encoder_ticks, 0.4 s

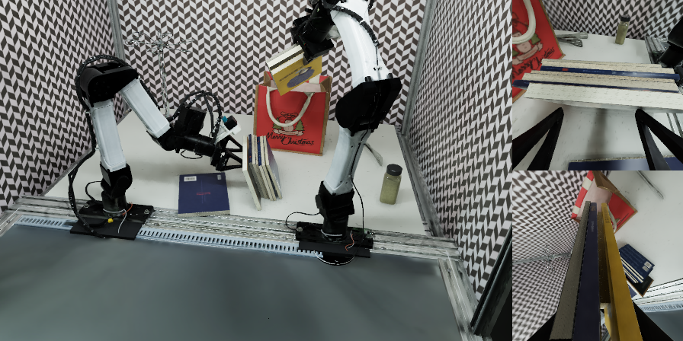R joints 31 78 126 -94 3 78, 220 -179 421, 61 32 -73, -50 -55 -66, 46. L joints -44 87 24 39 30 13, 211 -15 98, 22 -91 -36, -97 -24 1, 93. Camera -891 -226 733, 84 13 -52, 15 -99 1
2405,2936,3483,979,2085,2936,46,1543,3042,2327,2489,2386,2199,93

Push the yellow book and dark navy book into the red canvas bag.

2312,3028,3559,1130,1924,3054,1,1543,3042,2327,2489,2386,2199,93
